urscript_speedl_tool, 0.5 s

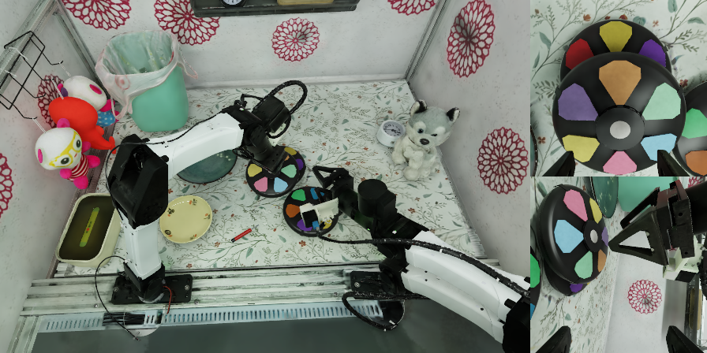R 121 680 428, -60 27 76, -16 -96 21, 71. L -7 711 516, 19 94 29, 82 1 -58, 63. Camera 832, -2 84 55, 100 2 0

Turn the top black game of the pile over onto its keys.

speedl(in_tool([0.000, 0.000, 0.000, 0.00, 0.00, 0.00]), a=5) # right
rq_move(60) # right
speedl(in_tool([-0.021, 0.006, 0.037, 0.01, -0.04, 0.00]), a=5) # left
rq_move(76) # left
